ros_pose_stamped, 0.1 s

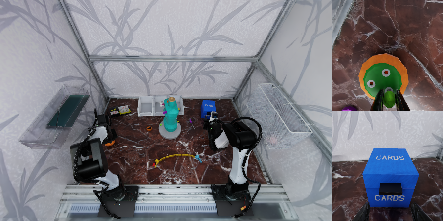R 469 -272 81, 98 -11 -15, -11 -99 0, 51. L 308 428 60, 27 22 -94, 51 -86 -5, 12. Camera -120 57 887, 63 -1 -77, 0 -100 1
right_pose: {position: {x: 0.4689, y: -0.2717, z: 0.0814}, orientation: {x: 0.757, y: -0.042, z: 0.651, w: 0.038}}
right_gripper: {position: 0.0514}
left_pose: {position: {x: 0.3076, y: 0.4281, z: 0.0596}, orientation: {x: -0.952, y: -0.254, z: -0.159, w: 0.071}}
left_gripper: {position: 0.0117}

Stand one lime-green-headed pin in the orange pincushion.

right_pose: {position: {x: 0.4689, y: -0.2718, z: 0.0816}, orientation: {x: 0.756, y: -0.042, z: 0.652, w: 0.038}}
right_gripper: {position: 0.0520}
left_gripper: {position: 0.0227}
